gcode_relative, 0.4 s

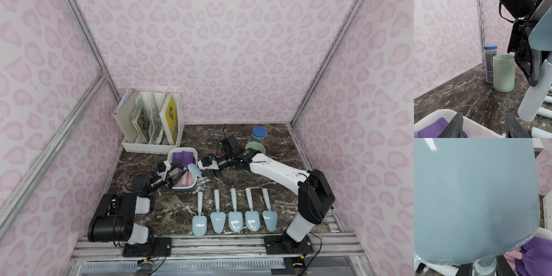R 243 82 216, -19 89 -42, 93 30 20, 19. L 284 165 193, 51 -85 9, -85 -52 -6, 44. Camera -119 60 894, 64 -2 -77, -2 -100 1

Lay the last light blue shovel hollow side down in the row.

T1 G91 G1 X-42.0 Y9.9 Z-14.6 A-9.9 B-9.8 C7.8 S0.0
T2 G91 G1 X22.6 Y42.1 Z3.8 A1.2 B1.2 C1.4 S44.3
